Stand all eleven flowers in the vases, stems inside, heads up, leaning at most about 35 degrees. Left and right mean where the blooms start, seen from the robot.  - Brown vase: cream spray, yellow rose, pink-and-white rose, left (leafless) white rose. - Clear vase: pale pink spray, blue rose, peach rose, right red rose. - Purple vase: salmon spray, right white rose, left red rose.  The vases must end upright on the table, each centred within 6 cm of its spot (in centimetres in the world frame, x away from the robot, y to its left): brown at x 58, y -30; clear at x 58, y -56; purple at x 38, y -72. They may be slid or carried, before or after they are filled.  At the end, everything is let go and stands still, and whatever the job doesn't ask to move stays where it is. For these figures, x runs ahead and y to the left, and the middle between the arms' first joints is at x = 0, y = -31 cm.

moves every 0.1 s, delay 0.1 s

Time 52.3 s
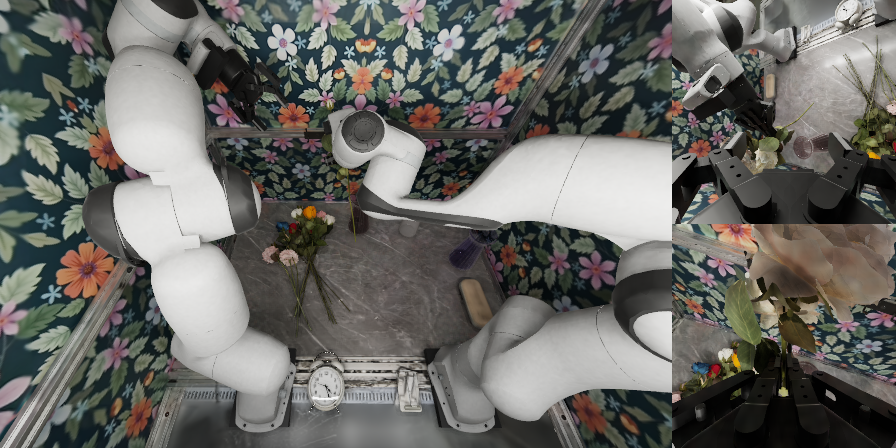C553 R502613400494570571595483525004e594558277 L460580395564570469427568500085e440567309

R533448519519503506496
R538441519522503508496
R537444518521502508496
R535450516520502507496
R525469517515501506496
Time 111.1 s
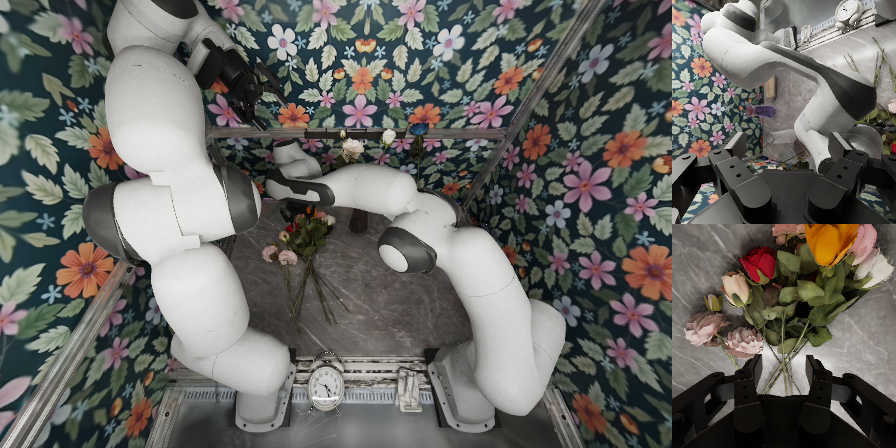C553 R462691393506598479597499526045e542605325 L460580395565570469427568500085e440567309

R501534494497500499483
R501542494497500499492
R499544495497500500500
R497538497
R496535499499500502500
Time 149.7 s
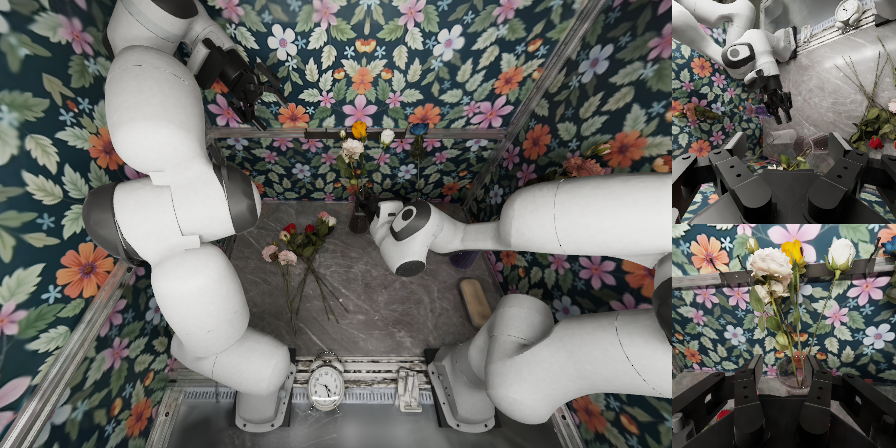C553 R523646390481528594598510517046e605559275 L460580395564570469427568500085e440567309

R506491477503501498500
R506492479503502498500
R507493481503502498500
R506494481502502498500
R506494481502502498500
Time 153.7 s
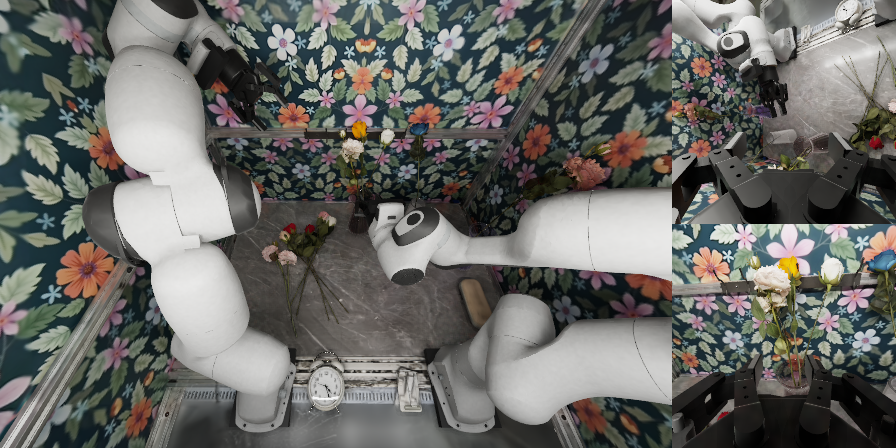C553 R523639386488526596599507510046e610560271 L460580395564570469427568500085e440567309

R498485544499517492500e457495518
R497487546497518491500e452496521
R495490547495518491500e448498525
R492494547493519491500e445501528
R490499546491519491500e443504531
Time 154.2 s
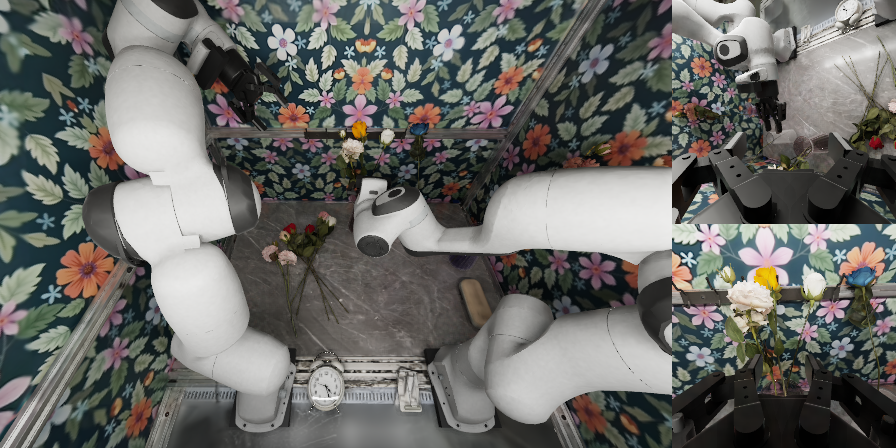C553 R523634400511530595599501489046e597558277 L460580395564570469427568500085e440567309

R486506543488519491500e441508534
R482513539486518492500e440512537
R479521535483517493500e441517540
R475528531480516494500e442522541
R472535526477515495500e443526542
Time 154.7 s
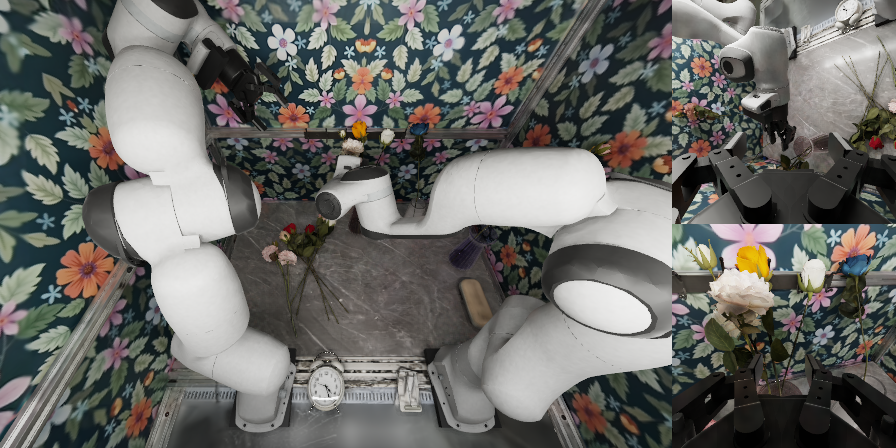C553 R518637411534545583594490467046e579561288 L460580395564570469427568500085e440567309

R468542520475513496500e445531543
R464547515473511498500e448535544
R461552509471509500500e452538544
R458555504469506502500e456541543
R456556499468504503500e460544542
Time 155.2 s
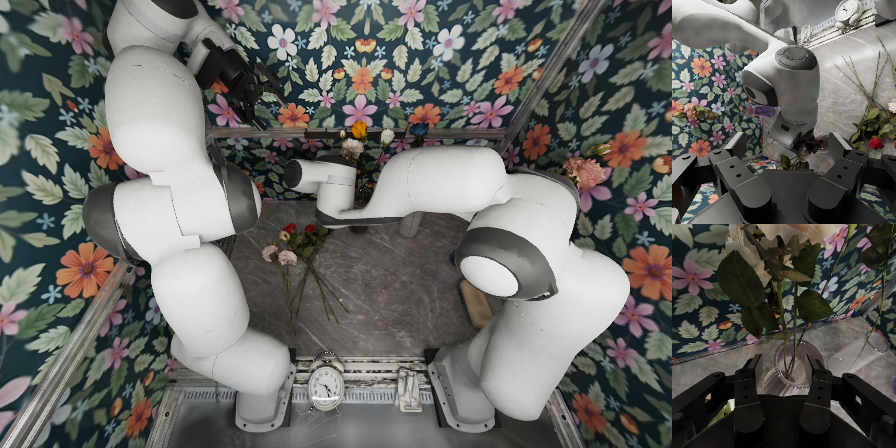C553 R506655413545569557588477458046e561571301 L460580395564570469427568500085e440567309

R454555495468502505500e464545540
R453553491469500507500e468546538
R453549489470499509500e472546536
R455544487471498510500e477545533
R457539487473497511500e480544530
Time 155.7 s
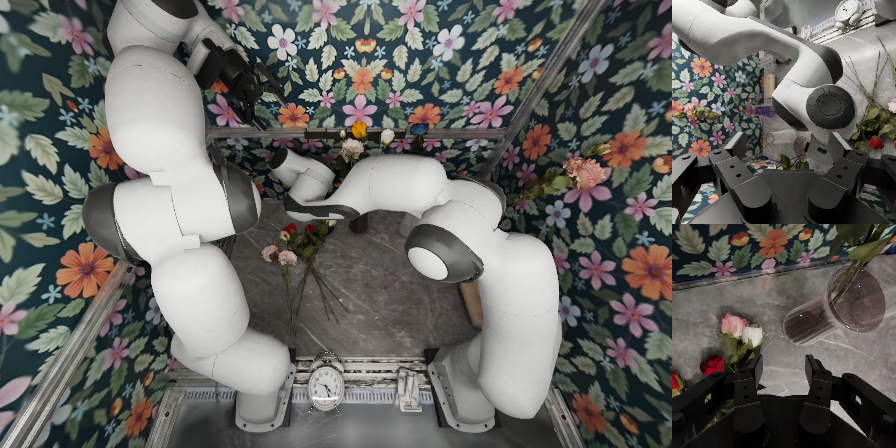C553 R489677406539589524590470467046e549585313 L460580395564570469427568500085e440567309

R460533487475496511500e484542528
R463527489478496511500e487539525
R468521491481496510500e490535522
R474515494484496510500e493530518
R480509497487497508500e495524515
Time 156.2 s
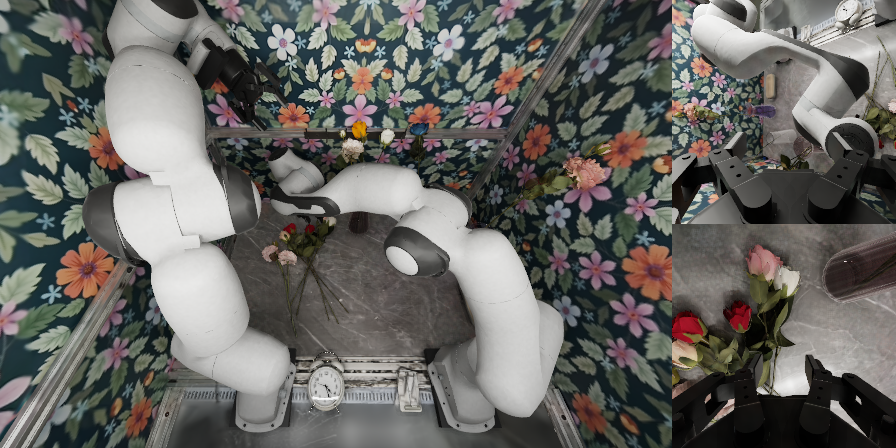C553 R474691398525597498594475478046e544597320 L460580395564570469427568500085e440567309

R487503501491497506500e498518512
R494499504495498504500e500512509
R498496506497498502500
R501495506
R501494506
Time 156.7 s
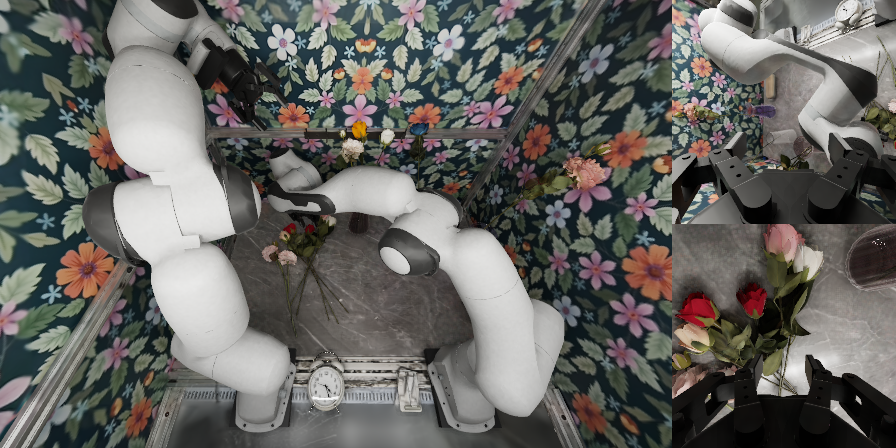C553 R470694396520597490596478481046e542602323 L460580395564570469427568500085e440567309

R502495506
R502496505
R502498504
hold
hold
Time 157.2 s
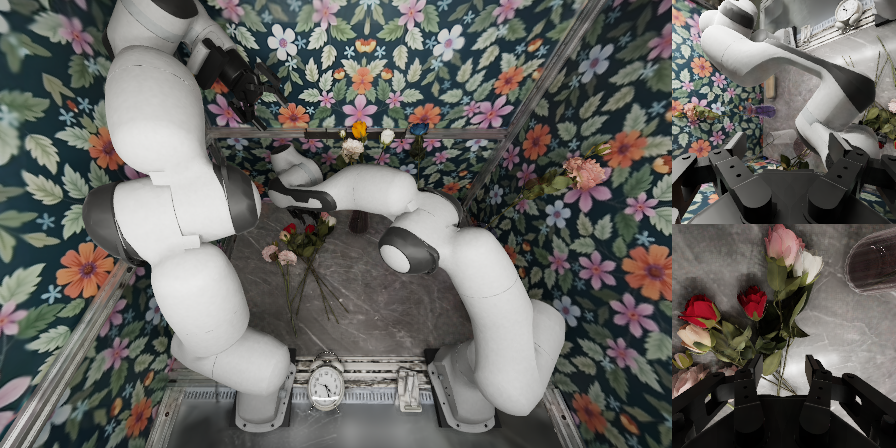C553 R470692398520597489596479483046e543603324 L460580395564570469427568500085e440567309

R499501498
R499501498
hold
hold
hold
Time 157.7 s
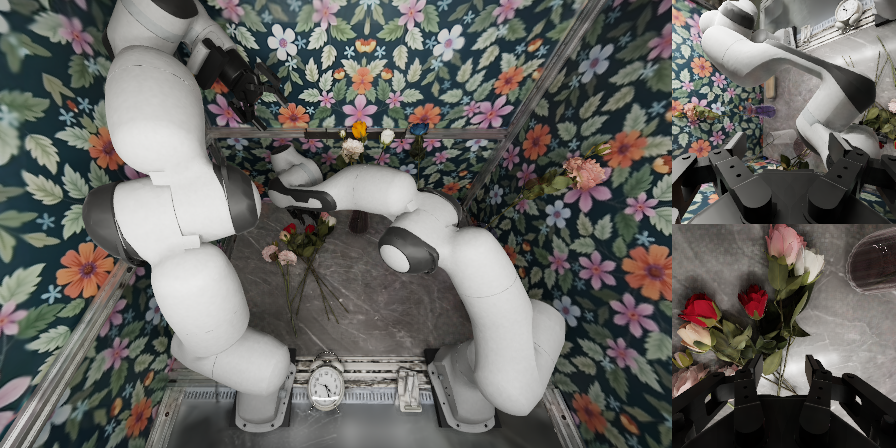C553 R470693397519597489596479483046e543603324 L460580395564570469427568500085e440567309

R504513505501499504477
R508527510500497508477
R510531511500497509481
R514539513500496511490
R515541513501496512500
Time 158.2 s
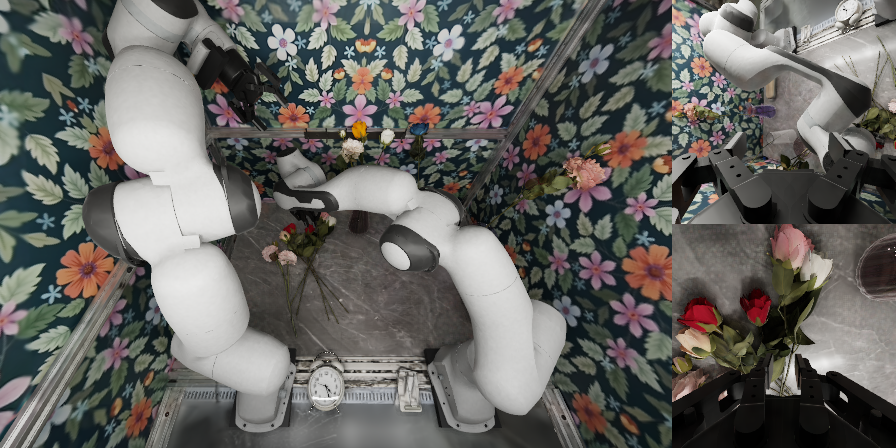C553 R471699400515598489598484485024e544603326 L460580395564570469427568500085e440567309

R512535509501496512500
R510533506501496510500
R507528503501497509500
R504525502501497508500
R502517500501498506500
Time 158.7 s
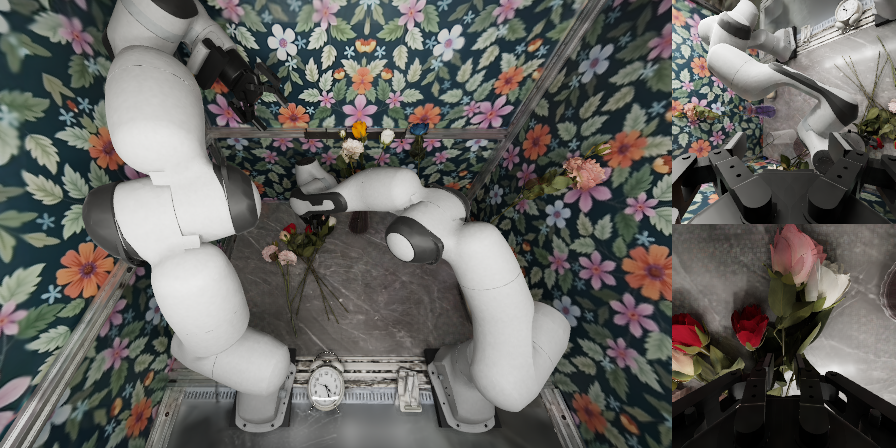C553 R475711405505599489599494489023e548603329 L460580395564570469427568500085e440567309

R501515499501498505500
R500513498501499504500
R499513498501499504500
R499513498501499503500
R500512498501499503500
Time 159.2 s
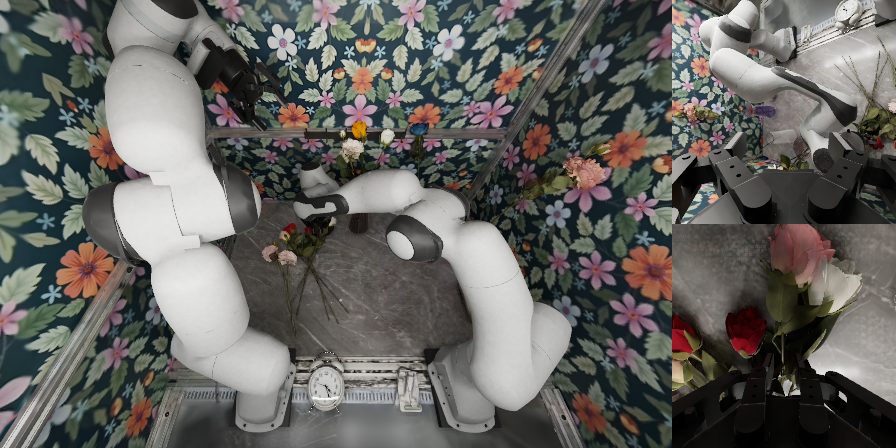C553 R476717404502599489599497491023e549605331 L460580395564570469427568500085e440567309

R500512498501500503500
R500512499502500503500
R500511499502500503500
R500508499502500503500
R500505499
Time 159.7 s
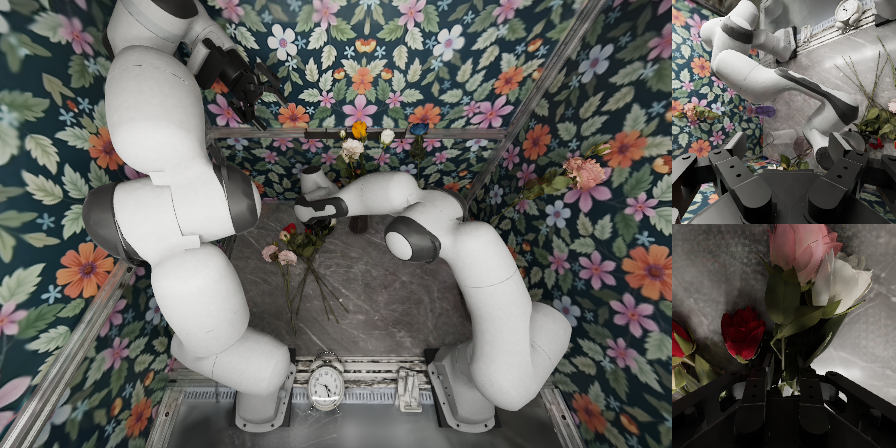C553 R476720404502599489600497491023e548606331 L460580395564570469427568500085e440567309

R500503499
hold
hold
hold
R502499498
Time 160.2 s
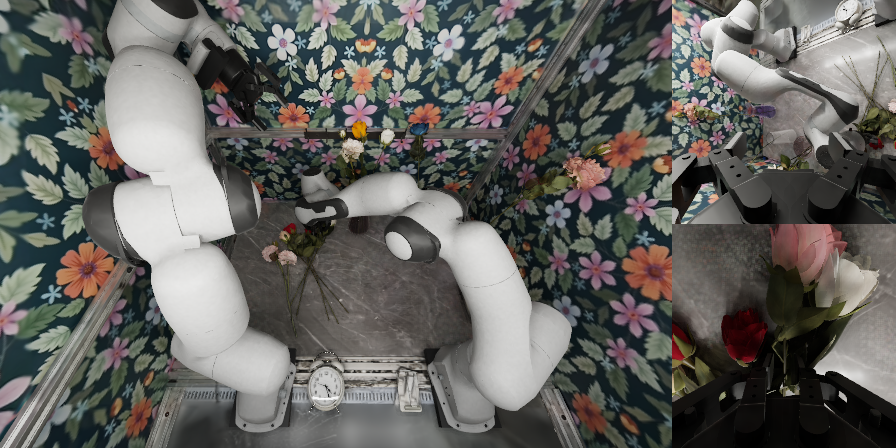C553 R475722404500599490600499490023e548606331 L460580395564570469427568500085e440567309

R502497499
R502495499
R501495499
R501496499
R500498499
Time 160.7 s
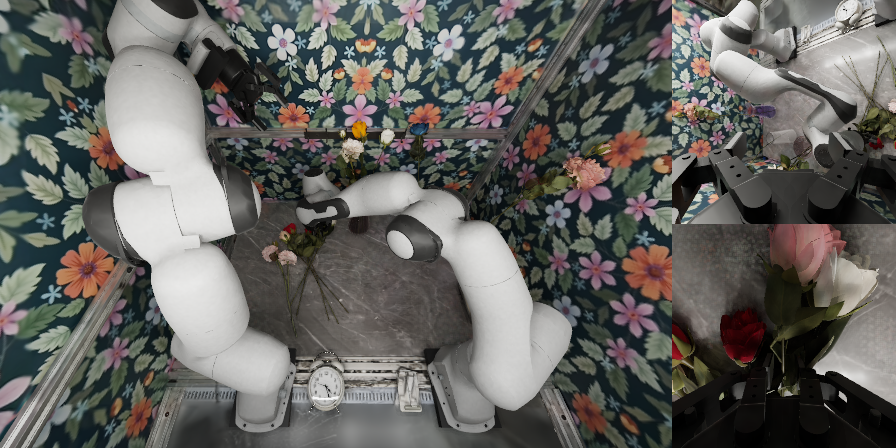C553 R476721404499600490600500491023e549605331 L460580395564570469427568500085e440567309

hold
hold
hold
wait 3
R500501500500500499477
R500501500500500499477
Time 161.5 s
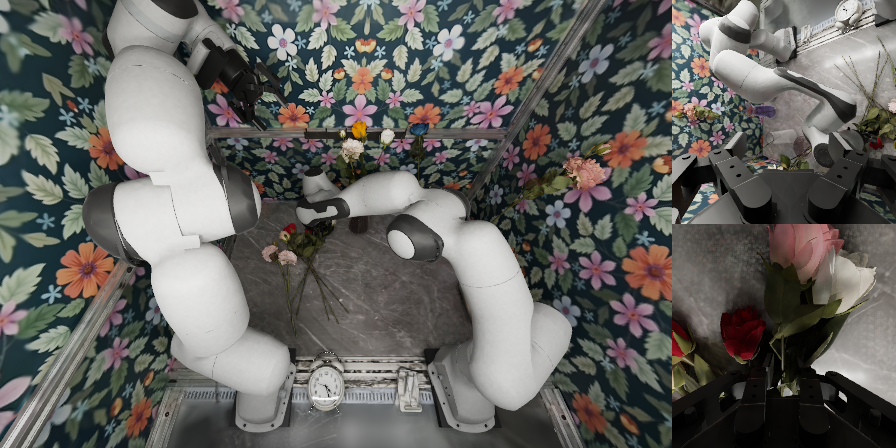C553 R476721404499600490600500491021e549605331 L460580395564570469427568500085e440567309

R500502500500500499481
R500502500500500499490
R500502500500500499495
R500501501500500499495
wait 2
R500489502503500498496
R501477504506500497496
R501463506510499497496
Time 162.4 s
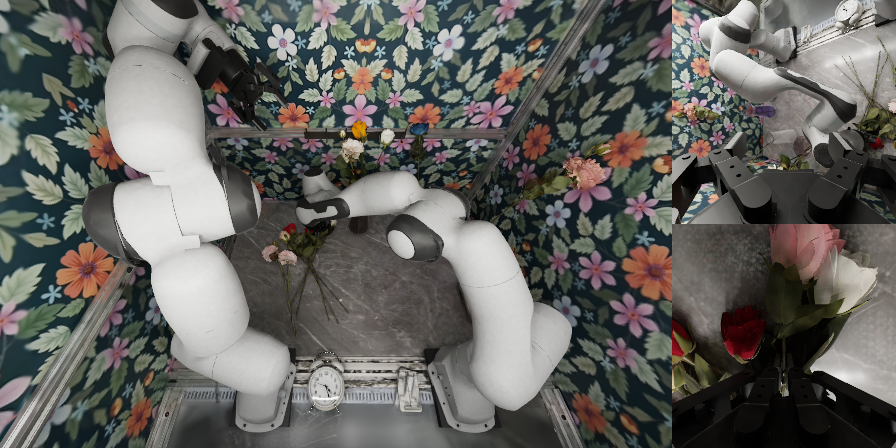C553 R476721404499600491600500491004e549604330 L460580395564570469427568500085e440567309

R503450507514499496496
R506436505517499496496
R508428502520498497496
R510421499523497498496
R512417496524496498496
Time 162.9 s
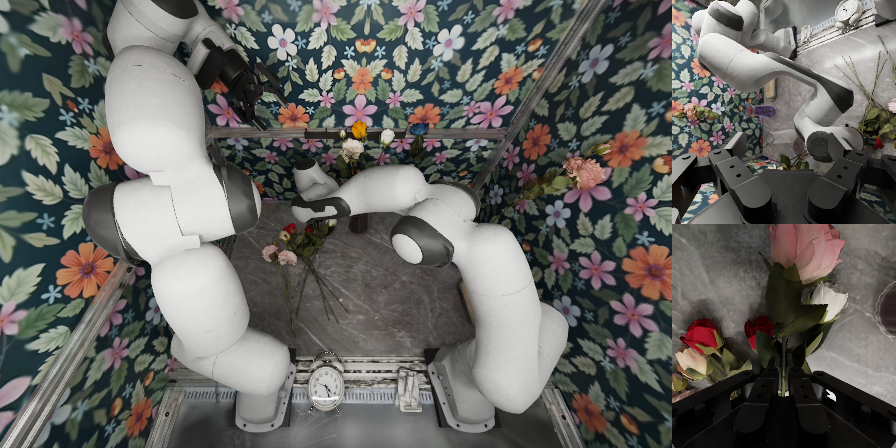C553 R474703407503600507600497494004e549595323 L460580395564570469427568500085e440567309

R514415494524496499496
R515416492524496499496
R515417493524496500496
R514418493524496500496
R514419493523495500496
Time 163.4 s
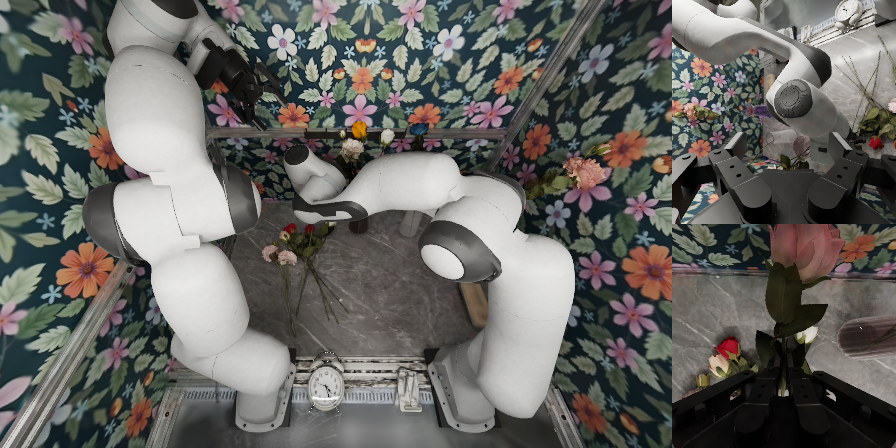C553 R475672408505593536600494500004e555578309 L460580395564570469427568500085e440567309

R513420493523495501496
R519423495523494501496
R526426497523494501496
R537431499522494501496
R546435501521494501496
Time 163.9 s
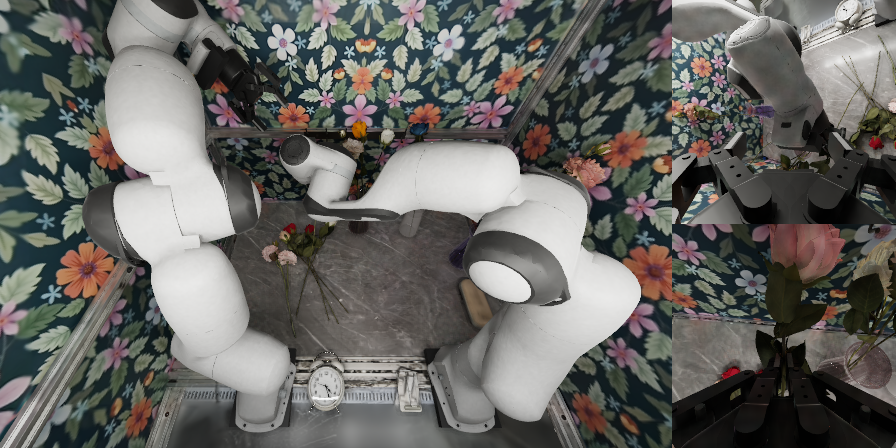C553 R479642409504578562599490505004e566567297 L460580395564570469427568500085e440567309

R551438501520494502496
R553439500520494502496
R539459496514495502496
R524478492508496503496
R511494490503497503496
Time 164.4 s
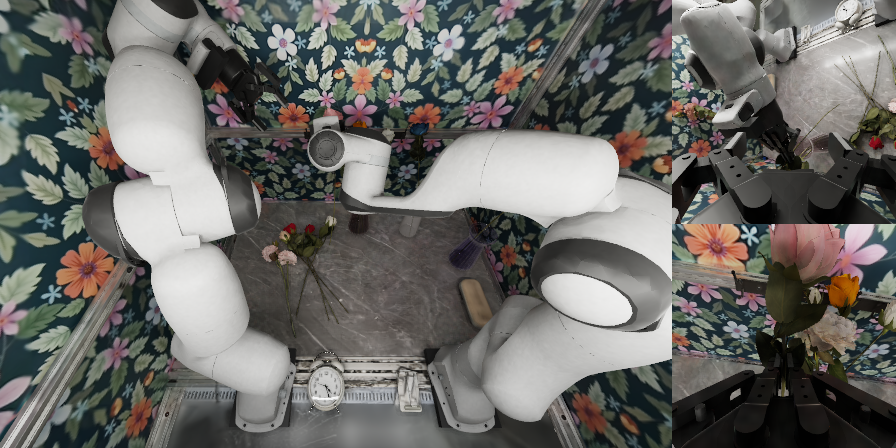C553 R495620413502561579599487507004e580561288 L460580395564570469427568500085e440567309

R503501492501497502496
R501502494501498502496
R500501496501498502496
R501499496
R502497497
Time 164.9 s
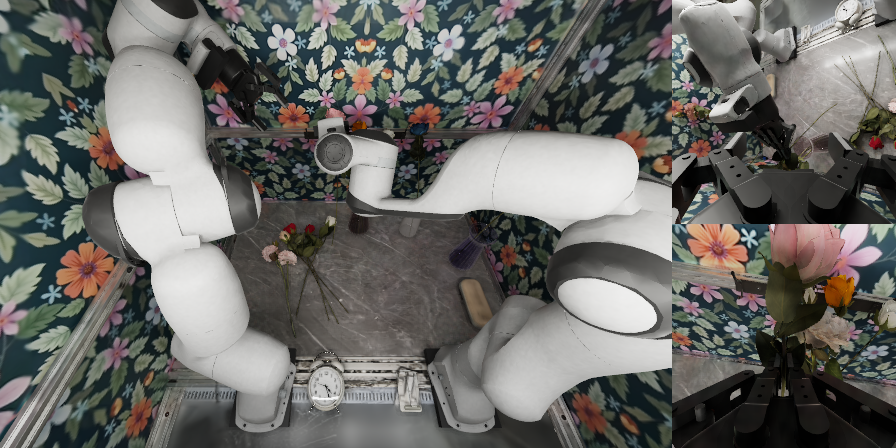C553 R496620411500561579599488509004e583560286 L460580395564570469427568500085e440567309

R503497499
R502498500
hold
hold
hold
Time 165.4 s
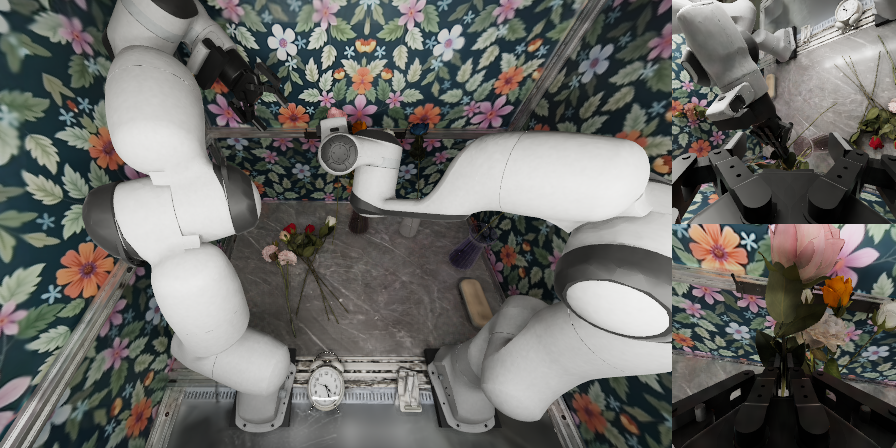C553 R497619411499560580599489510004e584559285 L460580395564570469427568500085e440567309

hold
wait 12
R499498501
R499498501
R512479504506499500496
R524461506512498500496
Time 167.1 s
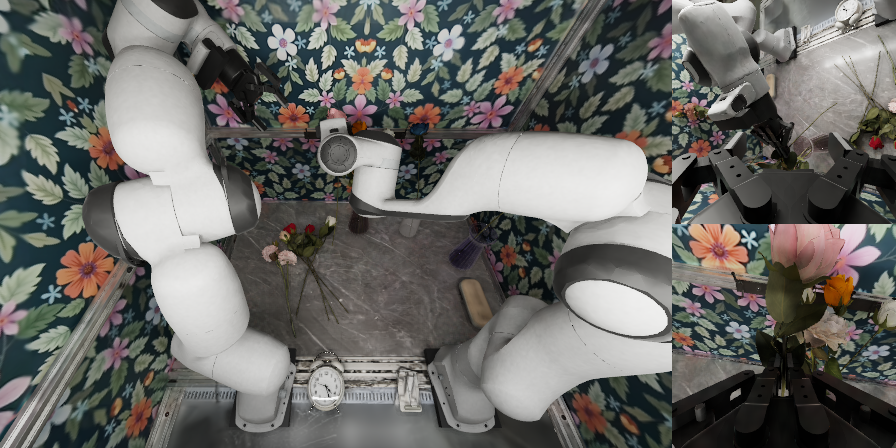C553 R497619411499560580599489510004e584559285 L460580395564570469427568500085e440567309

R536445507516496500496
R544437504517495500496
R549436500517495500496
R550439497517495500496
R549444496516494500496
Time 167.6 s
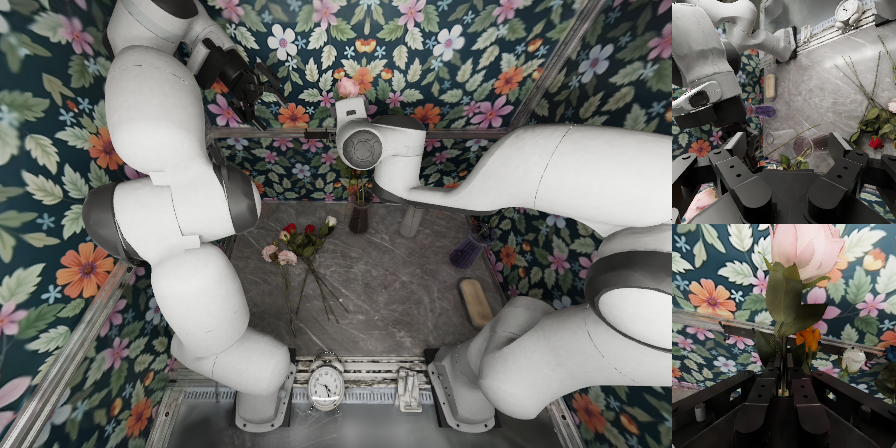C553 R507598417497541591598485511004e591558280 L460580395564570469427568500085e440567309

R547448496515494500496
R538465501512495500496
R530480506509496501496
R518504511504497501496
R508522515
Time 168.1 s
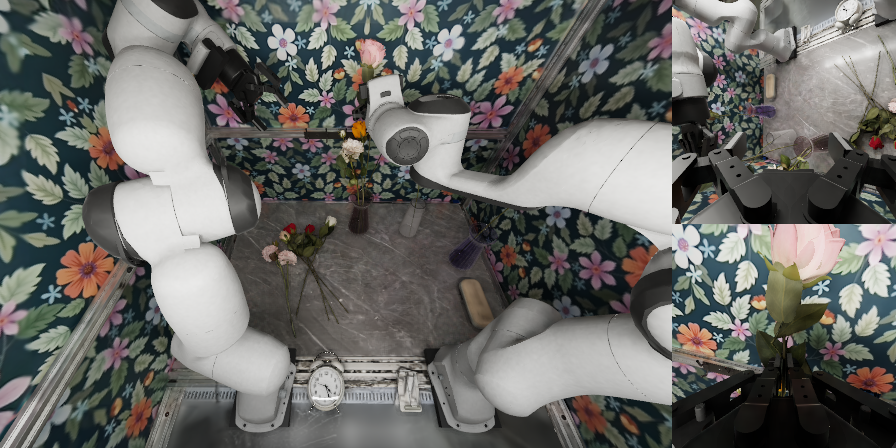C553 R521580420492523597597481512004e599558274 L460580395564570469427568500085e440567309

R502536513
R499545511
R499550506
R500552502
R502538499
